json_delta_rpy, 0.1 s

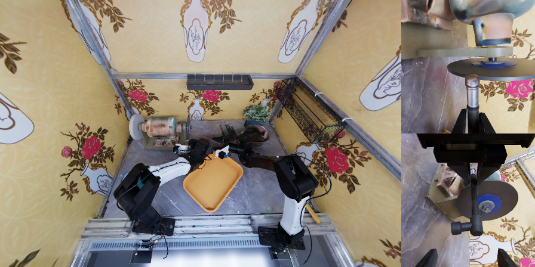R 420 27 153, 30 94 -14, 41 1 91, 59. L 417 156 165, 88 27 -40, 41 1 91, 10. Camera -45 74 796, 64 5 -77, 8 -100 0

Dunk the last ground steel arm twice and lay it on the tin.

{"right": {"position": {"x": 1.2, "y": 7.7, "z": -0.5}, "rotation": {"roll": 0.3, "pitch": -0.3, "yaw": -0.5}, "grip": 0.67}, "left": {"grip": 0.00}}
